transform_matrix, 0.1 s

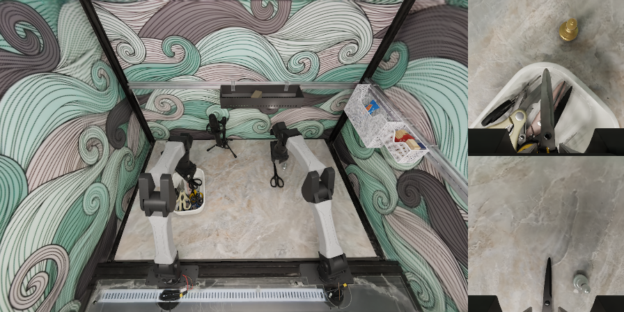R 508 -175 72, 36 1 -93, 0 -100 -1, 31. L 394 278 89, 8 20 -98, 76 -65 -7, 25. Camera -124 62 878, 65 -1 -76, -1 -100 0
right matrix: 0.931 -0.001 0.364 0.508 -0.004 -1.000 0.008 -0.175 0.364 -0.009 -0.931 0.072; gripper: 0.031
left matrix: 0.650 0.756 0.077 0.394 0.733 -0.651 0.196 0.278 0.198 -0.072 -0.978 0.089; gripper: 0.025

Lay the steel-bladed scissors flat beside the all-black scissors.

left matrix: 0.706 0.694 0.141 0.381 0.672 -0.719 0.178 0.251 0.225 -0.030 -0.974 0.135; gripper: 0.000
